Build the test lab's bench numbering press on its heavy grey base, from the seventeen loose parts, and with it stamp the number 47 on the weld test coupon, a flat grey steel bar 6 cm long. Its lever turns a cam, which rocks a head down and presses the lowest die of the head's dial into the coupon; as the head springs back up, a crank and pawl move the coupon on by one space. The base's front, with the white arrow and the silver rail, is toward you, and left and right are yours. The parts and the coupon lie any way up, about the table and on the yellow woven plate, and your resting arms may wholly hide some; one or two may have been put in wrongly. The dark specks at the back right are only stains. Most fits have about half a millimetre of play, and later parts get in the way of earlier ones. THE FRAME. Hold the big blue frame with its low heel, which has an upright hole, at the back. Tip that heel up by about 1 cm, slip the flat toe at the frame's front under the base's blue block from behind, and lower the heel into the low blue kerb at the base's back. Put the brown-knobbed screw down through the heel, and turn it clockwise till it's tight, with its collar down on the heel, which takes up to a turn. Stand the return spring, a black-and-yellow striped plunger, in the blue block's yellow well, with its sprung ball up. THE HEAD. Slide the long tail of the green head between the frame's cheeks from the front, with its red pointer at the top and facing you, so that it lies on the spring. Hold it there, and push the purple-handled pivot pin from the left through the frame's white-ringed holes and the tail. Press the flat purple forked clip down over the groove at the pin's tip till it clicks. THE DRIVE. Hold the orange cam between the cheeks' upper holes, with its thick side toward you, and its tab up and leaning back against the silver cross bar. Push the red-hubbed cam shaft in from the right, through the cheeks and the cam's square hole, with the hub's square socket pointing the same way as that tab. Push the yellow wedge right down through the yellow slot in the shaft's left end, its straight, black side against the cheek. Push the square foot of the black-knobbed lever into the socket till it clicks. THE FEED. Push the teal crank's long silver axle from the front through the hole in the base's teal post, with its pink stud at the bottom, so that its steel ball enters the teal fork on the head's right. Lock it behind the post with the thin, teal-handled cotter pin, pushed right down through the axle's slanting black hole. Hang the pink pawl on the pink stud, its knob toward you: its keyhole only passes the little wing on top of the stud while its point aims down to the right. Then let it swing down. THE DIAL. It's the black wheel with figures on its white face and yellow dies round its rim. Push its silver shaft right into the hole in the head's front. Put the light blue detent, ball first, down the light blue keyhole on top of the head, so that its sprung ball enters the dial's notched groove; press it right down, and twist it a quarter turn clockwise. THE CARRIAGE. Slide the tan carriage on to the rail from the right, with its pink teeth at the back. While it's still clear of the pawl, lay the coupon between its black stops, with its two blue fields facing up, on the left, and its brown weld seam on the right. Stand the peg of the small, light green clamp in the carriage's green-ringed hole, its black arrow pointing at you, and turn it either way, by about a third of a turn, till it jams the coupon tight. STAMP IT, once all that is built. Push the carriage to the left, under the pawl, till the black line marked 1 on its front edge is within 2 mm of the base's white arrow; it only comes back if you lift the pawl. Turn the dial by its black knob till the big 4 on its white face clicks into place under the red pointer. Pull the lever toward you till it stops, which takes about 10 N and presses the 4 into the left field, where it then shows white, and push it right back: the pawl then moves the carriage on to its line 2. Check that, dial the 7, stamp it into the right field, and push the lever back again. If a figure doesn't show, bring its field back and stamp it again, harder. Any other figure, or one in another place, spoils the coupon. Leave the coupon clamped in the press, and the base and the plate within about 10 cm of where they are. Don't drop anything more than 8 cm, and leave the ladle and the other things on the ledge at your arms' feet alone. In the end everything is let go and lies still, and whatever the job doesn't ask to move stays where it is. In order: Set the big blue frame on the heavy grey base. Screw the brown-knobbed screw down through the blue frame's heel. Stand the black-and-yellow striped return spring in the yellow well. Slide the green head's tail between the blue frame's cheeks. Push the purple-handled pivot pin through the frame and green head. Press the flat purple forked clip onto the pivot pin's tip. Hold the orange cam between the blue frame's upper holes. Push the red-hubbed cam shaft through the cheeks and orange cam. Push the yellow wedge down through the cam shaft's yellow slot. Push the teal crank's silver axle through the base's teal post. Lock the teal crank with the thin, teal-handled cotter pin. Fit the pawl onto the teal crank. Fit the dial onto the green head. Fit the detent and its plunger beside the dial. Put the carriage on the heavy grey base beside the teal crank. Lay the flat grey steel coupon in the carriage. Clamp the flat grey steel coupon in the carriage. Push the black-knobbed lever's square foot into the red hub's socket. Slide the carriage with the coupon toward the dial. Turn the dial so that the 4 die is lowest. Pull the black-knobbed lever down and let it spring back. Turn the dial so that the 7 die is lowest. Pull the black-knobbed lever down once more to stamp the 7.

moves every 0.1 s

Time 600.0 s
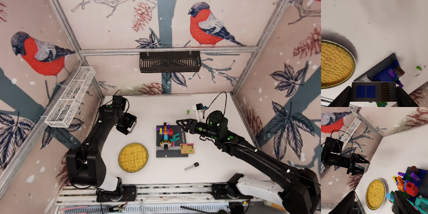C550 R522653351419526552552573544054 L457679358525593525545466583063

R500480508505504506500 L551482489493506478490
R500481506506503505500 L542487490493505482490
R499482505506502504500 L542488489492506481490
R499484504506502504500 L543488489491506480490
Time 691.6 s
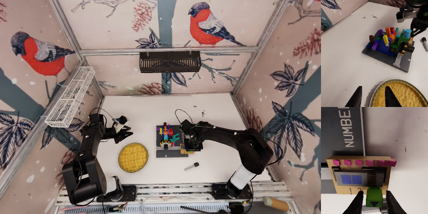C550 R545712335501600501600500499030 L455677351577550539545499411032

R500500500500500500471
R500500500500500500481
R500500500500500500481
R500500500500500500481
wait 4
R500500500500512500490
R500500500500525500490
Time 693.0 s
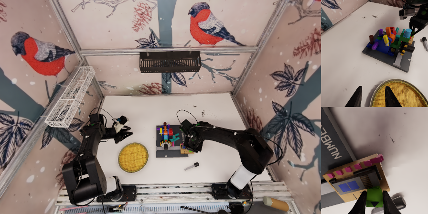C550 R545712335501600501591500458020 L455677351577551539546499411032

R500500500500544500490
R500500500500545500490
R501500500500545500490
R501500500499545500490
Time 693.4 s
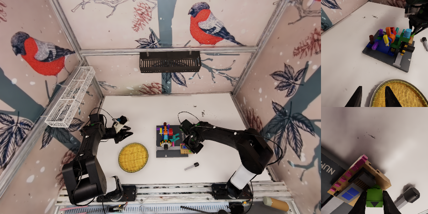C550 R544712335501600500565500424020 L455677351577551539546499411032

R501500500499545500490
R501500500499545500490
R500500499499532500490
R500500499499520500490
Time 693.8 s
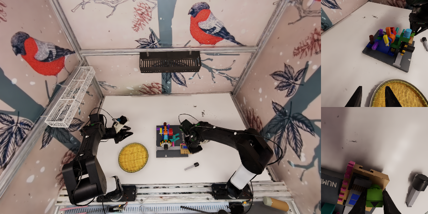C550 R544712335501600500534500406020 L455677351577551539546499411032

R500500499499510500490
R501500499499506500490
R501500499499503500490
R501500499499506500490
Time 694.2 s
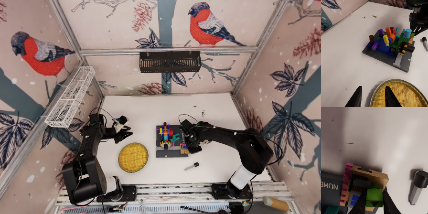C550 R543712335501600500527500404020 L455677351577551539546499411032

R500500499499510500490
R501500499499508500490
R501500499499505500490
hold
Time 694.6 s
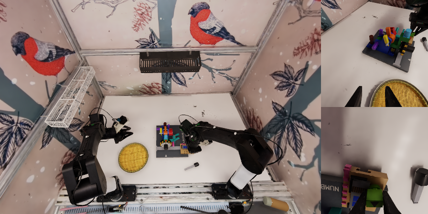C550 R543712335500600500521500402020 L455677351577551539546499411032

hold
hold
R501500499499501500517
R501500499499501500517
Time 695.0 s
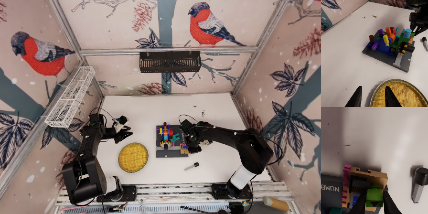C550 R543712335500600500520500402021 L455677351577551539546499411032

R501500499499500500515
hold
hold
hold
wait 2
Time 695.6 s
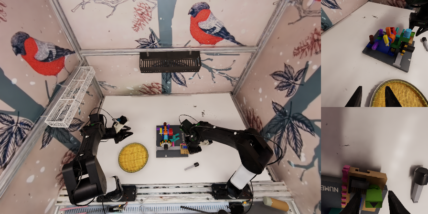C550 R543712335500600499520499402036 L455677351577551539546499411032

hold
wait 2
R499499500501477500500
R499499500501455499500
R499499500501436499500
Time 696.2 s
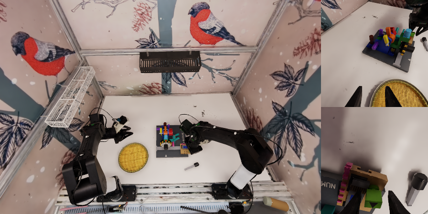C550 R544712334501600499540499408036 L455677351577551539546499411032

R500499501501426499500
R500499502501421500500
R499499502501418500500
R498499502502416500500
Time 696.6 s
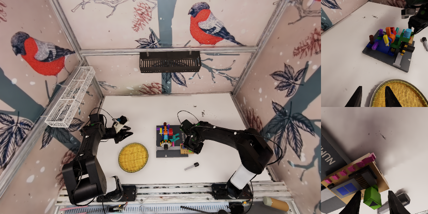C550 R545712334501600499590499457036 L455677351577551539546499411032

R498499502502416500500
R498499502502438500500
R498499502502461500500
R498499502502479500500
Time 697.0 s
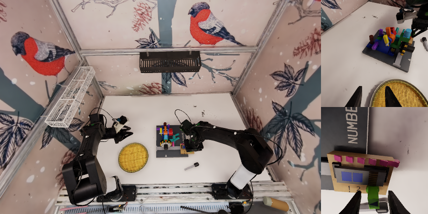C550 R545712335500600499599500511036 L455677351577551539546499411032

R498499502502488500500
R498499502502493500500
R498499502502495501500
R498499502502497501500
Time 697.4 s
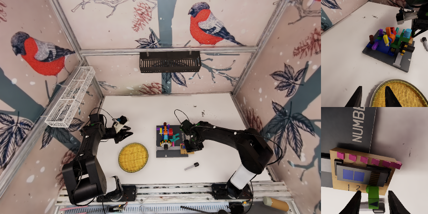C550 R546712335501600499598499518036 L455677351577551539546499411032

R498499502
R498499502
R498499502
hold
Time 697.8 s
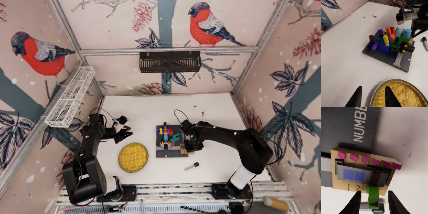C550 R545712335501600500598499519036 L455677351577551539546499411032

hold
hold
hold
hold
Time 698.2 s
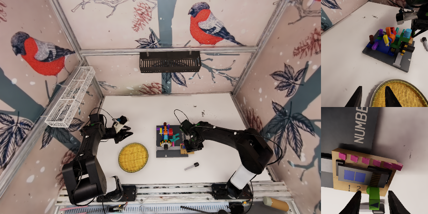C550 R545712336500600500598499519036 L455677351577551539546499411032

R500499500500500500464
R500498500500500500464
R500498501500500500485
R500498501501500500489
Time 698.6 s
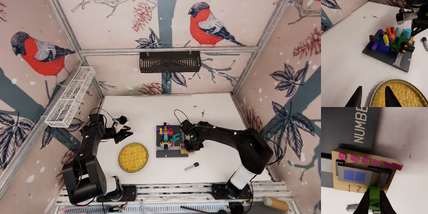C550 R545712336500600500598499519012 L455677351577551539546499411032

R499498501501500500489
R499498501501500500489
hold
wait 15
R499499501500513501490
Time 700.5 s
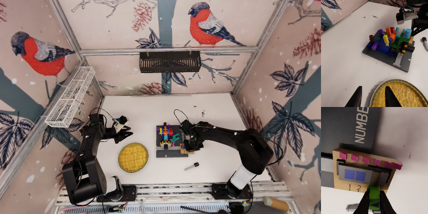C550 R545711336501600501598499519012 L455677351577551539546499411032

R499499501500524501490
R500500501500534501490
R500500500500539501490
R500500500500542501490
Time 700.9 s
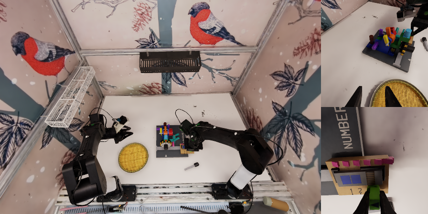C550 R545711335501600501599500489012 L455677351577551539546499411032

R500500500499543501490
R500501500499532501490
R500501500499520500490
R500501500499510500490
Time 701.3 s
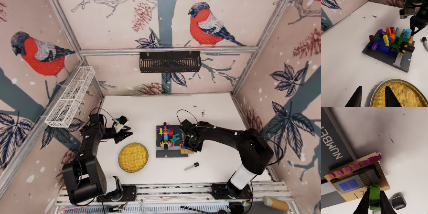C550 R545711335501600501592500461012 L455677351577551539546499411032

R501501500499505500490
R501502500499503500490
hold
hold
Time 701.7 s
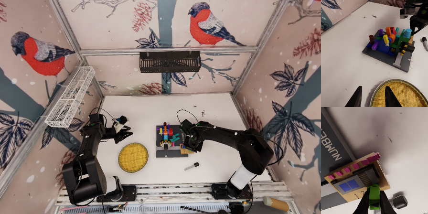C550 R545711335501600501591500458012 L455677351577551539546499411032

hold
hold
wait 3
R500501499500504500490
R500501499499508500490
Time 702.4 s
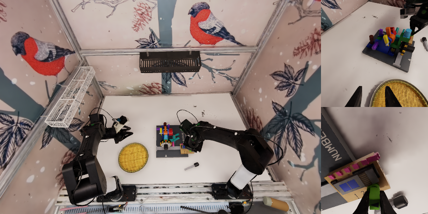C550 R545711335500600501590500457013 L455677351577551539546499411032

R500501499500512500490
R500501500500514500490
R500501500500515500490
R501501500500516500490
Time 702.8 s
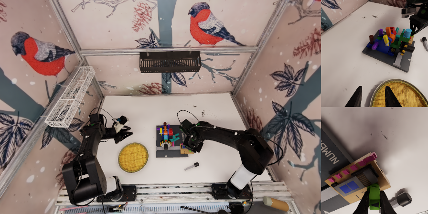C550 R544711335500600501584500446012 L455677351577551539546499411032

R501501500500517500490
R501501501500517499490
R501501501500517499490
R501501501500518499490
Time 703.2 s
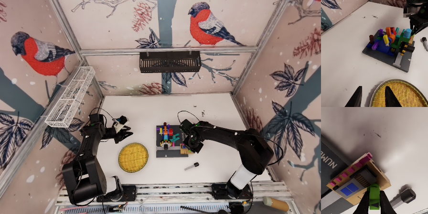C550 R544711335500600500576500435012 L455677351577551539546499411032

R501502501500518499490
R501502501500518499490
R501502501500514499490
R501502501500510499490
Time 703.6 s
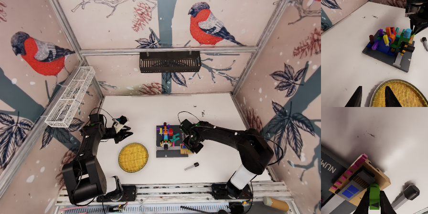C550 R544711335500600500568500426012 L455677351577551539546499411032

R500500500500500500490
R500500500500500500490
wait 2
R500500500500487500490
R500500500500474500490
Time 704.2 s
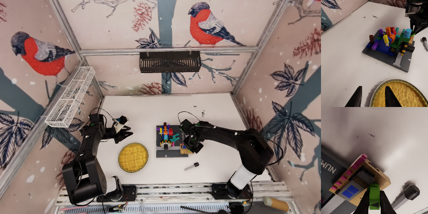C550 R544711335500600501570500428012 L455677351577551539546499411032

R500500500500462500490
R500500499500455500490
R499500499500465500490
R499500499500476500490
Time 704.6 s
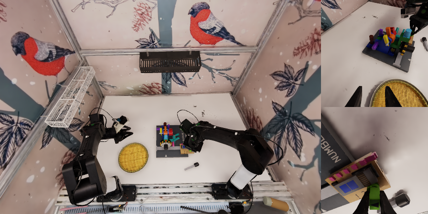C550 R544711335500600501589500454012 L455677351577551539546499411032

R499500499500487500490
R500500499500492500490
R500500499500495500490
R500501500500499500490
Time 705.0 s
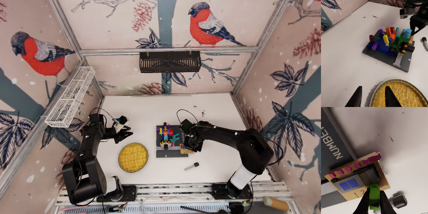C550 R544711335500600501592500460012 L455677351577551539546499411032

R500502501500502500490
R501504501500503500490
R500505500
R501505500
R501505499
R501505499
R501505499
R501505499
R501505499
